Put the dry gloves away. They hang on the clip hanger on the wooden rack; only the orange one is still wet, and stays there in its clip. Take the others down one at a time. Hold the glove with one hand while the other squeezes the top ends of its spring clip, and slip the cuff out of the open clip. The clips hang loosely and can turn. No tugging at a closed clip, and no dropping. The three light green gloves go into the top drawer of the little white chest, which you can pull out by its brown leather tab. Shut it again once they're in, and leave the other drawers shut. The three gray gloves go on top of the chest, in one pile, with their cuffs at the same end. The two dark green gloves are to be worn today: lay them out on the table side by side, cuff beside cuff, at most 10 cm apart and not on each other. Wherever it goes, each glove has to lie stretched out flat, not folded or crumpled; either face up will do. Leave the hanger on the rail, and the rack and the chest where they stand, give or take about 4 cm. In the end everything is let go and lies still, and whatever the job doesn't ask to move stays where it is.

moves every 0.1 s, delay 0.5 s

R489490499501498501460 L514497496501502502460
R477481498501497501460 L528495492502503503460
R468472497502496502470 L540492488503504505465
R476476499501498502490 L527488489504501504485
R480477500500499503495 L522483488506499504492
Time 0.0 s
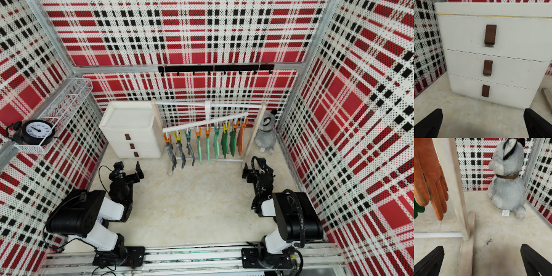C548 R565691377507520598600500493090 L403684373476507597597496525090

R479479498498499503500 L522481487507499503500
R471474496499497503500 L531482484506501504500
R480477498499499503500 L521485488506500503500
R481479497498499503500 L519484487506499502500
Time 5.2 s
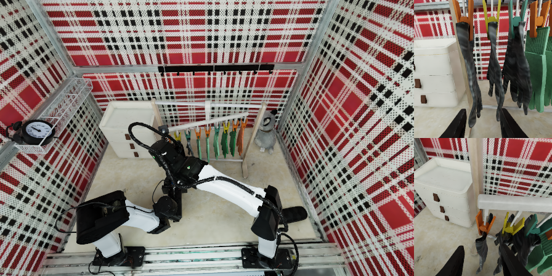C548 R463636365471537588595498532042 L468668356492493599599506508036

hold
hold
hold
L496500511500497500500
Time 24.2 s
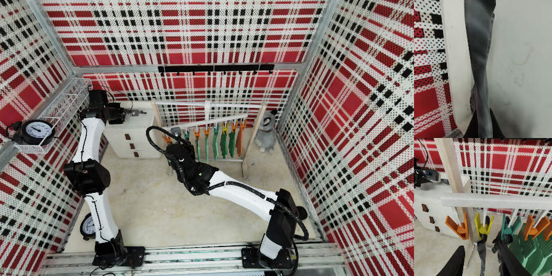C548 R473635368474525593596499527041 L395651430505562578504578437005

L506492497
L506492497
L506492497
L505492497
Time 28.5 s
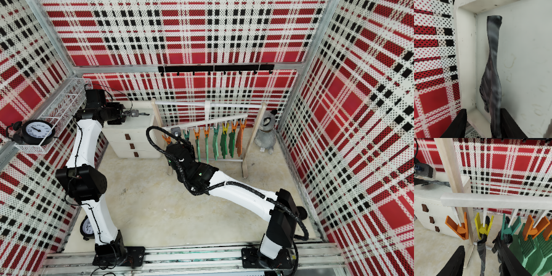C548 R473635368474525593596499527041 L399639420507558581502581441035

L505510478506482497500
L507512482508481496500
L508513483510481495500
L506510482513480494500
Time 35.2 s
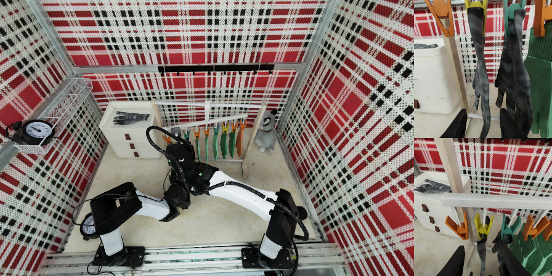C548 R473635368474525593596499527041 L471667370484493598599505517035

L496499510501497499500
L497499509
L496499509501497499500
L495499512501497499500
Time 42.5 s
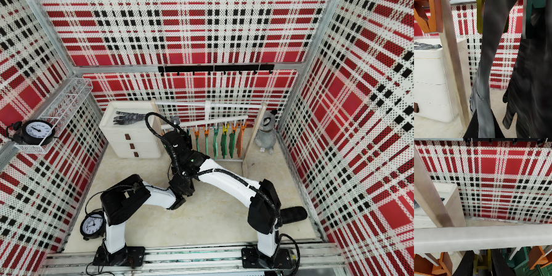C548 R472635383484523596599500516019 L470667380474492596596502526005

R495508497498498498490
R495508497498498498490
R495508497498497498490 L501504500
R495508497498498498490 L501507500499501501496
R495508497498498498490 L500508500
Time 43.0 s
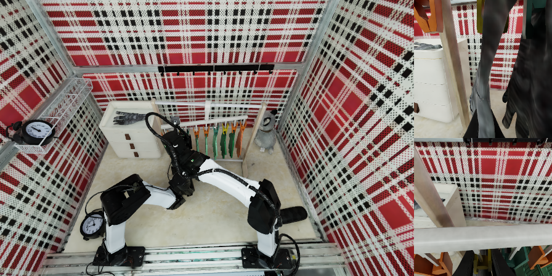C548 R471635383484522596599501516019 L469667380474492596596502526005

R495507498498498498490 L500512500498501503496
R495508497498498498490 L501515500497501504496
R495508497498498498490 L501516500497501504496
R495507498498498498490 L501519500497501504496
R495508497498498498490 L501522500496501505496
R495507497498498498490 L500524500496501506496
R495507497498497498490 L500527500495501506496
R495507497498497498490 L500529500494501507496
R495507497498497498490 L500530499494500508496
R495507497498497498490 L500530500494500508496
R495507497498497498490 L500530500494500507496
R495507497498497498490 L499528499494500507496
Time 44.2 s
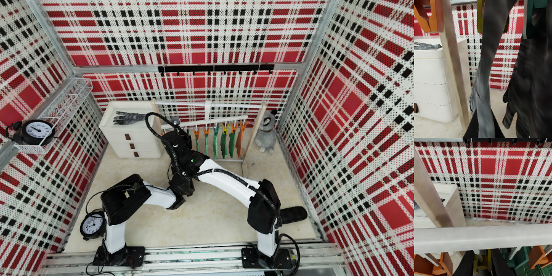C548 R472635383485522596599501516019 L469667380474491596597502526005

R495507497498497498490 L499524499495500506496
R495507497498497498490 L499522499495500506496
R495507497498497498490 L499521499495500505496
R495507497498497498490 L499520499495500505496
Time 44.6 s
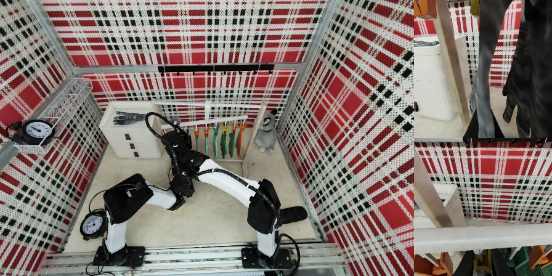C548 R471635383485522596599501515019 L470671380475493597597505526005

R495507497498497498490 L499520499495500506496
R495507497498497498490 L499520499495500505496
R495507497498497498490 L499518499496500505496
R495507497498497498490 L500513500497500503496
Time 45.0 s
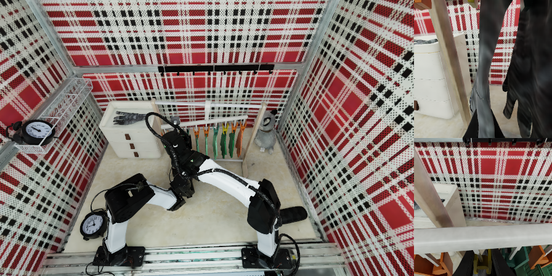C548 R471635383485522596599501515019 L470672380475493597597506525005

R495507497498497498490 L500506500
R495507497498497498490
R495507497498497498490
R495507497498497498490
R495507497498497498490
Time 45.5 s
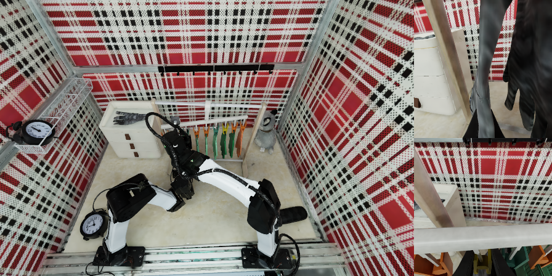C548 R471635383485522596599501515019 L469677380475496597596512525005

R495507497498497498490
R495507497498497498490
R495507497498497498490
R495507497498497498490 L501502494500501501496
R495507497498497498490 L503505489499503502496
R495507497498497498523 L506504479498505503496
R495507497498497498523 L508499473499507502496
R500505498499500498515 L510493467499509502496
R514491504502505500500 L509486463500510501496
R519480507504507503500 L510486461498511504496
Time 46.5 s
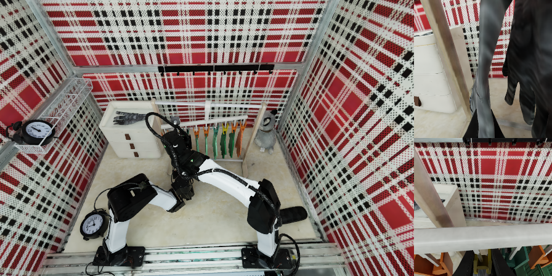C548 R471635383485522596599502515019 L469679379476497597596514524005

R517478506504507503500 L511492459496512507496
R515479505504506503500 L508496470497509507496
R514480493503503503500 L501500478496509511496
R512480480503499503500 L494502483494511515496
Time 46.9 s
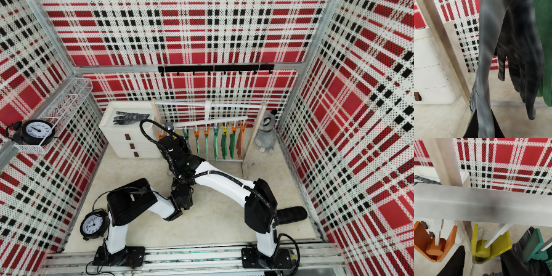C548 R465643380477529593597498525041 L473682368486500599597520513005

R510484470502496502500 L478500490493512518496
R507491466501495501500 L468496497493514519496
R502496470500494500500 L462497506493511517496
R502499474500495500500 L460501510493510517496
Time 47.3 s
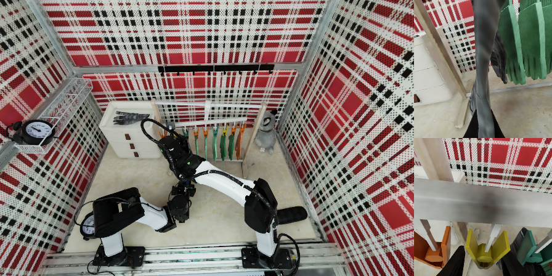C548 R468642382481527594598497521041 L477681357499503600596527500005

R503499480500495500500 L467503509493509515496
R508498487500496500500 L467502509493508514496
R511496493500496501500 L467499509494507513496
R514496498500495502500 L465496510495506512496
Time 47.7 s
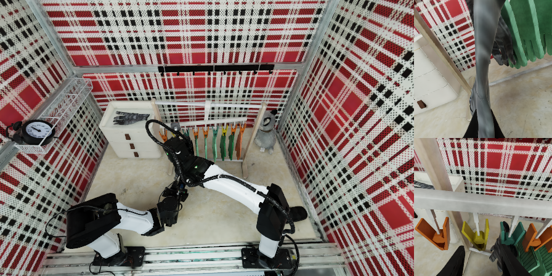C548 R473636373478526594597498523041 L466680355509511599591541488005

R508499499500495501500 L478499505496505509496
R509501504500496501500 L479496505496505509496
R507502506500495502500 L476492506496504510496
R510504509500495502500 L466482510497502510496
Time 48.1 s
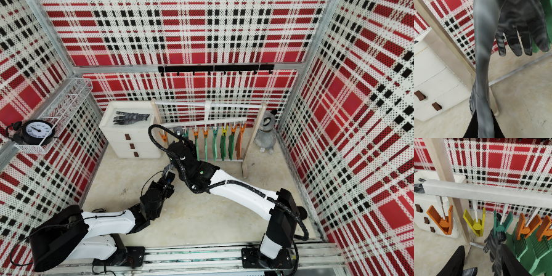C548 R476635369476525594597498525041 L453679359511518598585550481005

R507502506500496502500 L477479509499502507496
R499499501501496502500 L483473508500503507496
R493498498501495502500 L481471508499503508496
R493500497500496501500 L472464509500501508496
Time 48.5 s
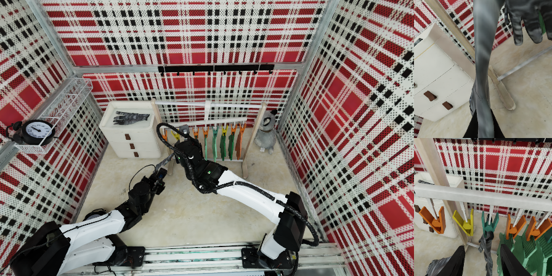C548 R481634370475525593596499527041 L443679362511524596580555477005

R494501497500496501500 L477466507502501506496
R494501497500497501500 L481466505501502507496
R495501498500497501500 L480466503499502509496
R496500498 L473458505500501510496
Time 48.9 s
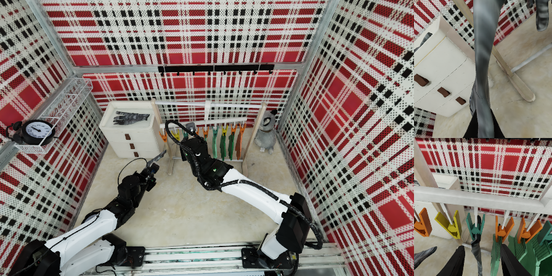C548 R485635373475525594596499526041 L434675364509529595576560475005

R498500498 L479460503502501508496
R499500499 L482462502501502509496
L482463501499502510496
L476455503499501511496
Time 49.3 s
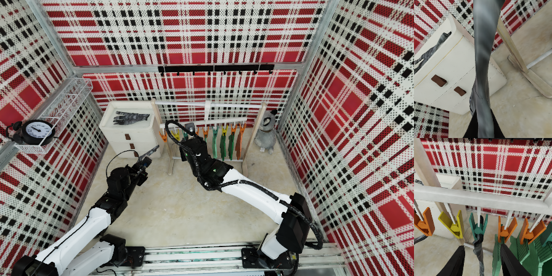C548 R484635372473525593596500528041 L425668367505532595573564475005

L481462502500501509496
L482466503498501510496
L482468505496501512496
L477462507497501513496
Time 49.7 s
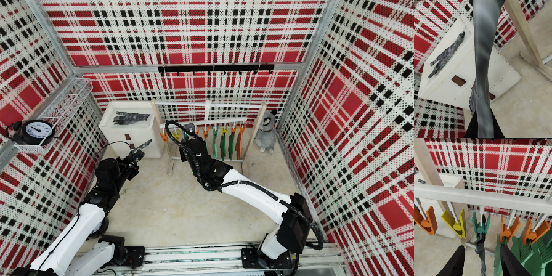C548 R483635372471525593595500530041 L418658369502533594568569474005

L476457510498501514496
L476460512497502514496
L480466512496502513496
L479471517496503514496
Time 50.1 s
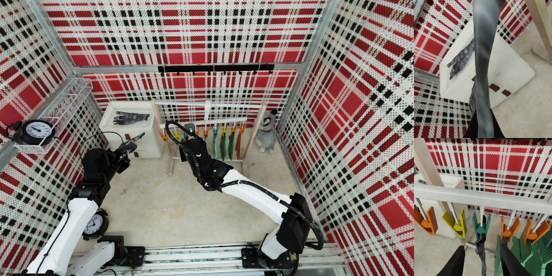C548 R483635372471525593595500530041 L411647371498536593562573473005

L479473520495503515496
L480475520496503514496
L480478524496504515496
L479481526496506515496
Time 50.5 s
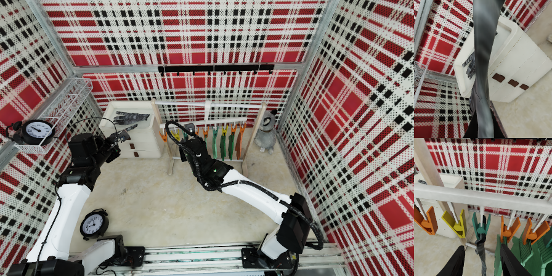C548 R483635372471525593595500530041 L403636376494539592553579470005

L479482527497506515496
L479486530497508515496
L480489531497509516496
L480489532498510515496
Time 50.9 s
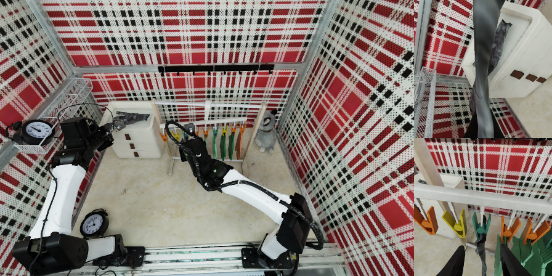C548 R483635372471525593595500530041 L397630384491544589543583464005

L482494534498512514496
L485497536498514513496
L491496525500512510496
L499500526500510507496
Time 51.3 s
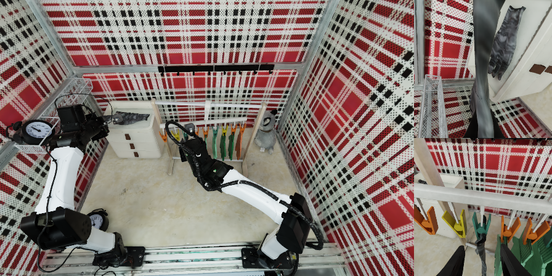C548 R483635372471525593595500530041 L390628395490548587529585457005

L506502528501508504496
L506495524503505503496
L507500527503505502496
L509500530503505502496
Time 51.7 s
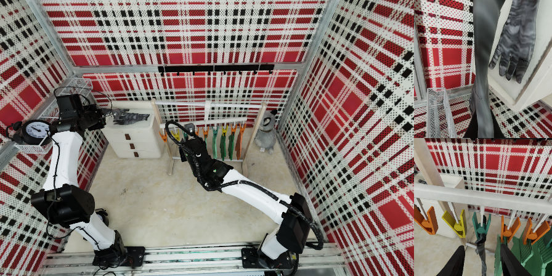C548 R483635372471525593595500530041 L384630408494550586514586451005

L509498536505505502496
L509501537504505502496
L512506530502505501496
L514506525502505501496
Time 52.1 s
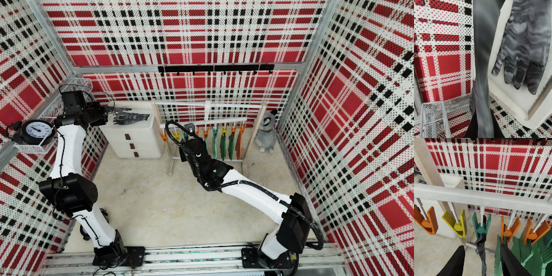C548 R483635372471525593595500530041 L384634415498552585510585448005

L517508513500505500496
L518506507500504500496
L514502503500503500496
L512504502499503500496
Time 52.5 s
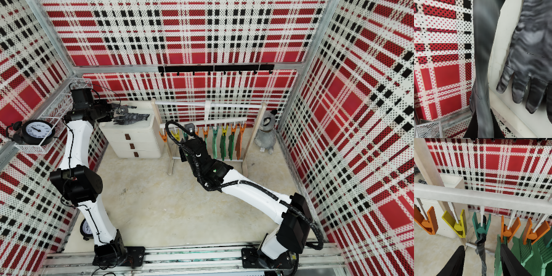C548 R483635372471525593595500530041 L386637427501551586508586449005

L509504501
L508507501499502500496
L507507501
L508501501500502500496
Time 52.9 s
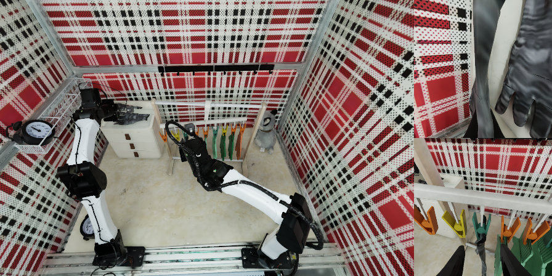C548 R483635372471525593595500530041 L392641430504553585506584447005

L508498501
L508498501501502501496
L507499501
L505496501
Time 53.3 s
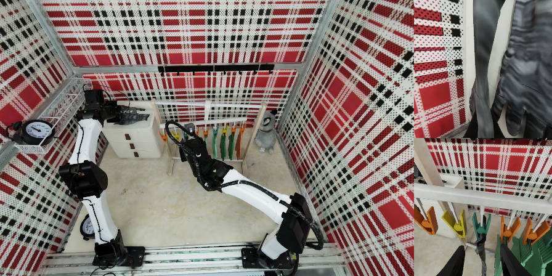C548 R483635372471525593595500530041 L394645430506556583506583444005

L502496500
L501495500
L501494500
L501491501503501501496
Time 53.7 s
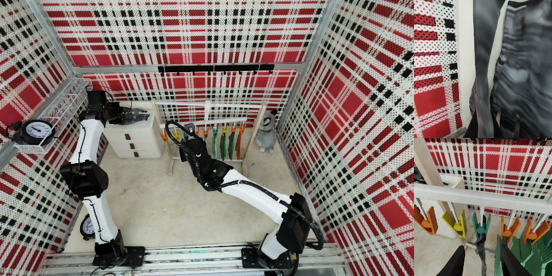C548 R483635372471525593595500530041 L396647430507557582505582443005

L501490501503501501496
L501491501
L501491500
L501491500
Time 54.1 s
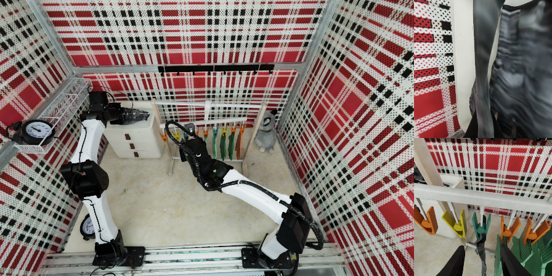C548 R483635372471525593595500530041 L396648430508558581505581442005

L501493500
L501493499
L501493499
L501494499
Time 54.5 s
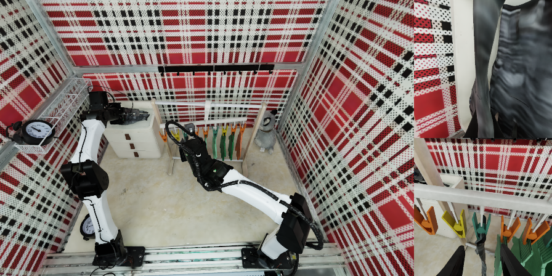C548 R483635372471525593595500530041 L396648430508557582504582442005

L501494499
L501494499
L500495499
L500496499
L500498499
L500498499
hold
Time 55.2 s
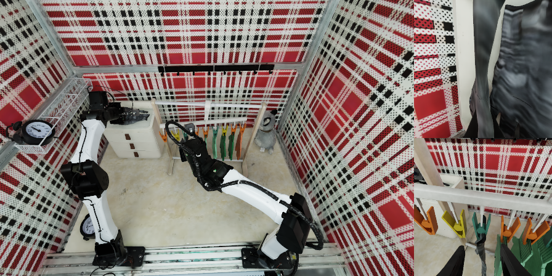C548 R483635372471525593595500530041 L396647430508556582504582443005

hold
hold
hold
hold
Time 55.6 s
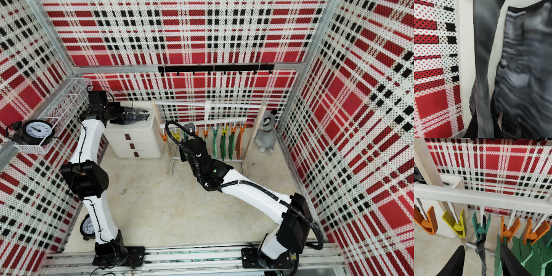C548 R483635372471525593595500530041 L397646430508556583504583444005

L500501500499500500532
L500501500499500500532
L500502500499500500522
L500507499
L500509499
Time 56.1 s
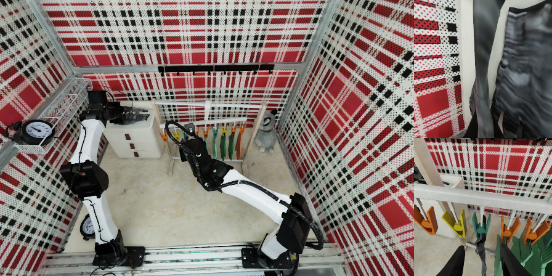C548 R483635372471525593595500530041 L397646430508556583504583444005

L500509500
L500508500
L500508500
L500507500
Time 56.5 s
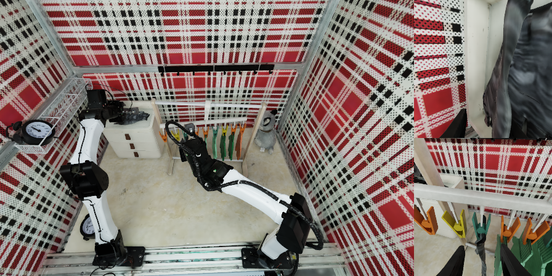C548 R483635372471525593595500530041 L397643430508554584504584445035

L500507500
L500505501
L499502501
hold
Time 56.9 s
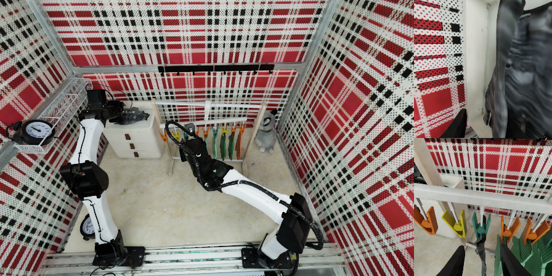C548 R483635372471525593595500530041 L397644430508555583504583445035

hold
L499494490
L499487480501499500500
L498478469
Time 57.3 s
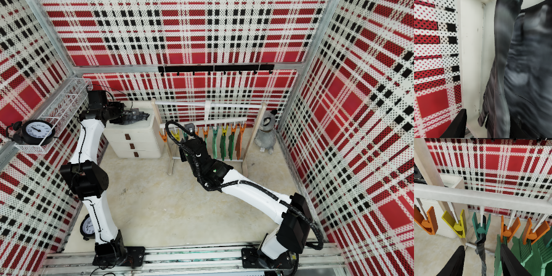C548 R483635372471525593595500530041 L397645430508556582504582444035

L498464462505498500500
L497455458507498501500
L495457455507497501500
L493462457508494500500
L495471459507492499500
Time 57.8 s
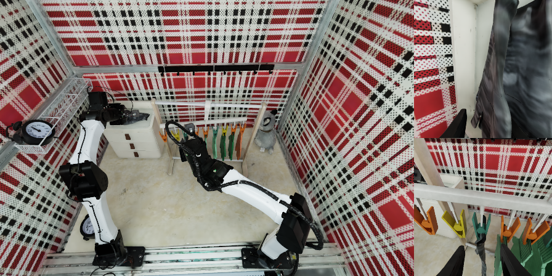C548 R483635372471525593595500530041 L397647426508559580504580441035

L495482474505493499500
L498488482508488495500
L502496486510483492500
L506504482512479488500
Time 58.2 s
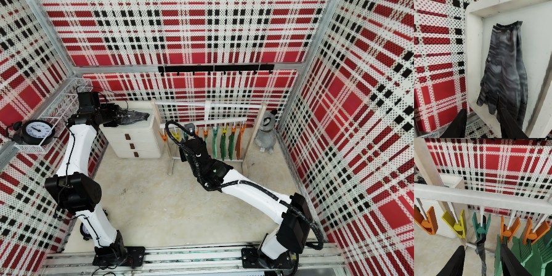C548 R483635372471525593595500530041 L398634412507554584504584446035

L510495481517478487500
L508489482521477485500
L506488482524477484500
L508492484524478482500
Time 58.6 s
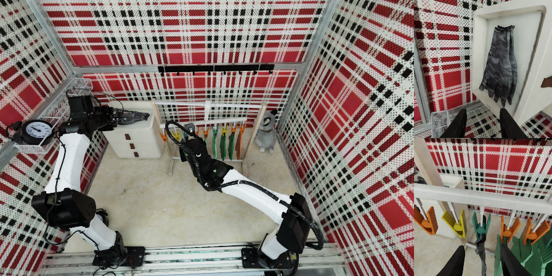C548 R483635372471525593595500530041 L399633402502551586511585449035

L511495484525480480500
L513497484525482479500
L514498483525483478500
L506490489522486482500
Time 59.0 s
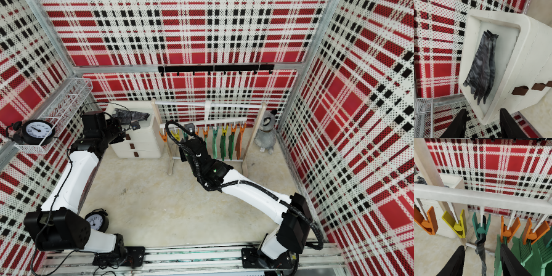C548 R483635372471525593595500530041 L407639393493543590528587460035

L507490490521487482500
L510493488521489481500
L510497487519490482500
L514500485517492481500
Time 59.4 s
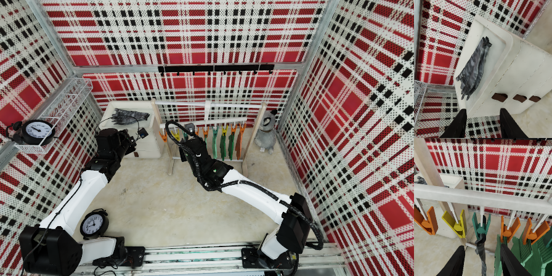C548 R483635372471525593595500530041 L416646386488532594546586477035

L513499484518492480500
L514500483517493480500
L516502482516494480500
L517501482516494479500
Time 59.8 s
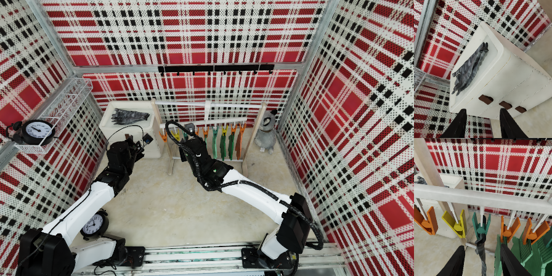C548 R483635372471525593595500530041 L423651382487522597559580490035

L519504481515495478500
L521507481513496478500
L521509482511496479500
L522509482510497479500
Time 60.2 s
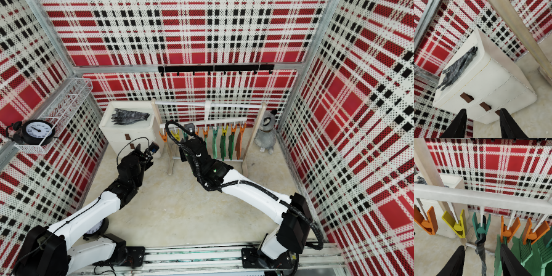C548 R483635372471525593595500530041 L431657377488515598570572498035

L511503487509496483500
L513502488508496483500
L518502487508497483500
L527507485507498482500
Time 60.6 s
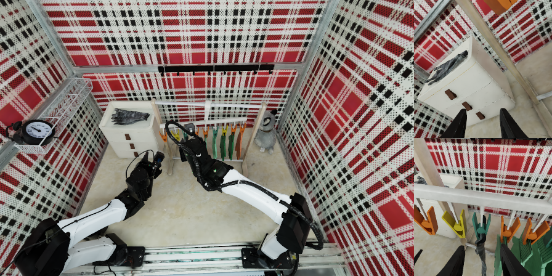C548 R483635372471525593595500530041 L442662370493508599580560501035

L518506488505498486500
L517502491505496485500
L521498492505496484500
L531501492505496484500
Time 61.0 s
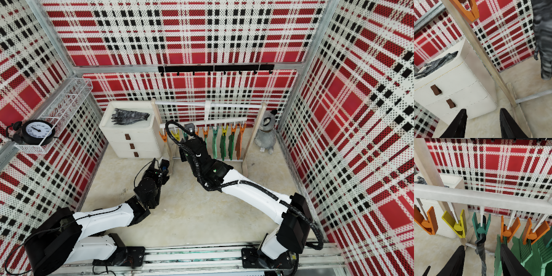C548 R483635372471525593595500530041 L450665365496503600587548502035

L525497495505497486500
L524491499505494485500
L525489501505493484500
L531490503505493484500
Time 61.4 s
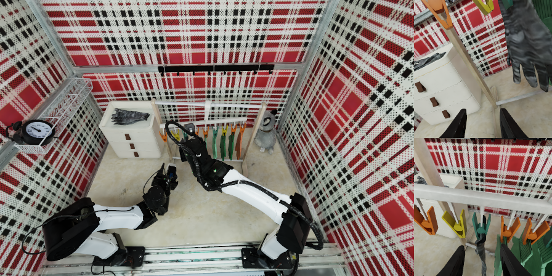C548 R483635372471525593595500530041 L460669361499501600592540500035

L527494501504494487500
L518495502503493488500
L512493503503492489500
L511494504502493490500
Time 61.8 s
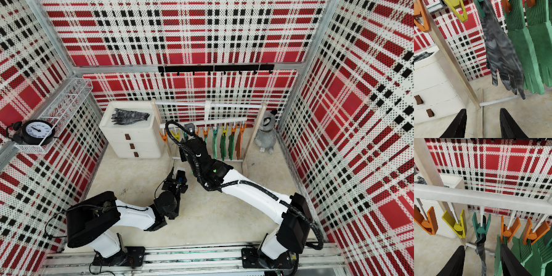C548 R483635372471525593595500530041 L472669359499498600595531501035

L509496504502494492500
L507499503501494494500
L507500503501495495500
L507501502500495496500
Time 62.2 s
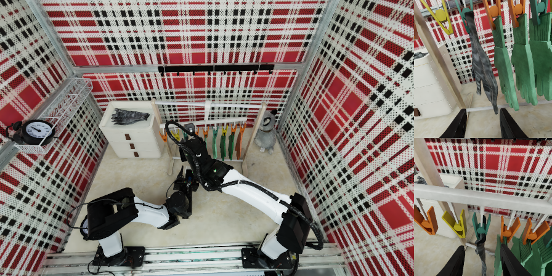C548 R483635372471525593595500530041 L481667359497494600598520505036

L507501502500496496500
L507501502500496497500
L505503502500496498500
L502504502499497499500
